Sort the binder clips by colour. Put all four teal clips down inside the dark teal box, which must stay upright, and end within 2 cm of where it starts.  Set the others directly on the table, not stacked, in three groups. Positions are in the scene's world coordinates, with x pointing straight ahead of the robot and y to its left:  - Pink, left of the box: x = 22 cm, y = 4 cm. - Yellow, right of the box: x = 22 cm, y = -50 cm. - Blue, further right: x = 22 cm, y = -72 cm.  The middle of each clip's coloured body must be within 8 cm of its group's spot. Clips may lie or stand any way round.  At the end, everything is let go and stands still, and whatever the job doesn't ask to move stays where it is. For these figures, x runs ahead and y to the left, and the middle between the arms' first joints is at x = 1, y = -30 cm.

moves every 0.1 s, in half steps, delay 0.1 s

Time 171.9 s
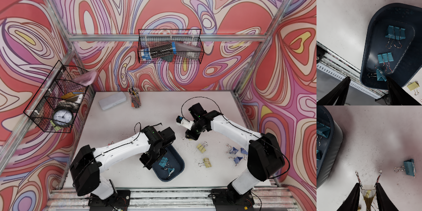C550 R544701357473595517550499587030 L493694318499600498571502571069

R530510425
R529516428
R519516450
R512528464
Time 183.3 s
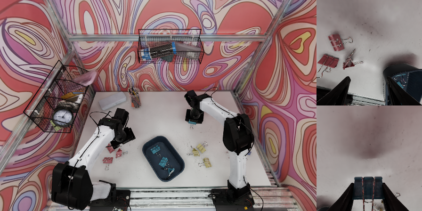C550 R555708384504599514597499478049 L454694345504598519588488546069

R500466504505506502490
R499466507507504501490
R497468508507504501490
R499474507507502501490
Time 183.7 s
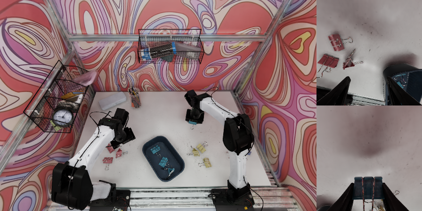C550 R555706384504599514597499476049 L454694345504598519588488546069

R500480504
R501490502
hold
hold
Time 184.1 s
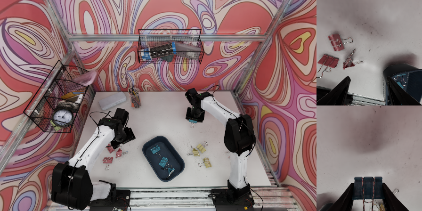C550 R555703385504599516597500475049 L454694345504598519588488546069

hold
hold
R489488490498502501490
R477474477499506503490
R460462459497510503490
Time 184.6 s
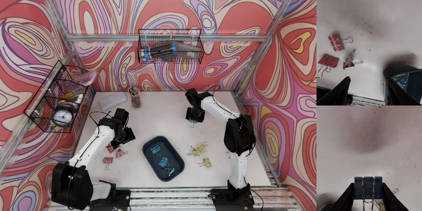C550 R555703384504599516597500474049 L454694345504598519588488546069

R448454447496514506490
R444456437494518507490
R444462433492524508490
R445472430491528509490
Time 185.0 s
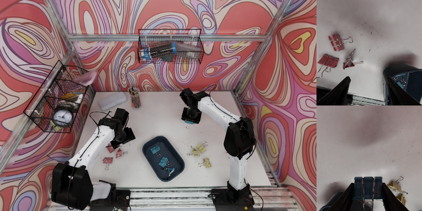C550 R545695376503599516595502469049 L454694345504598519588488546069

R443476427489530509490
R442480427489530509490
R441482426489532509490
R439486426489534509490
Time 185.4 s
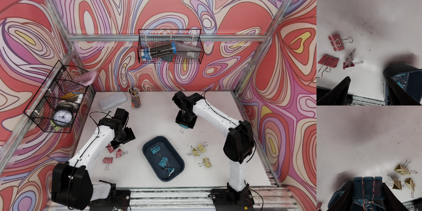C550 R536691366501599512590504457049 L454694345504598519588488546069

R441488426486534508490
R441494426486534508490
R441500426485536506490
R442512423486536504490
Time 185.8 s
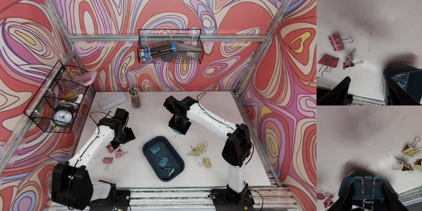C550 R525689355499600509583506445049 L454694345504598519588488546069

R441518426486534502490
R445536430485532500490
R449552435485532500490
R459576446485530496490
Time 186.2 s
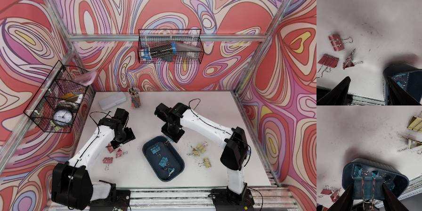C550 R517689346497600507576507436049 L454694345504598519588488546069

R466602454484528494490
R480592470486522493490
R488590479487518495490
R492582486489514496490
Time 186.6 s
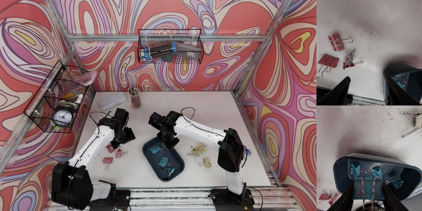C550 R511698340498600504567504426049 L454694345504598519588488546069

R494584485489510496490
R496572486489506494490
R498568486490504493490
R500564485491502495490
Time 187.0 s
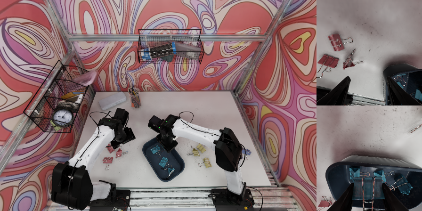C550 R510704340497600503564505423049 L454694345504598519588488546069

R503566483490500493490
R506564484490500493490
R504558485490500493490
R506558484490500491490
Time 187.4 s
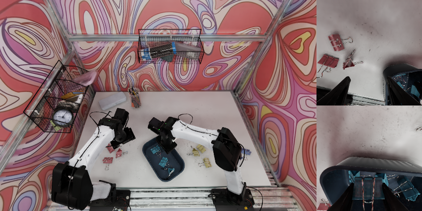C550 R510708340496600504563505423049 L454694345504598519588488546069

R508558483490500491490
R510560483490498491490
R511554480490498491490
R510548483490498491490
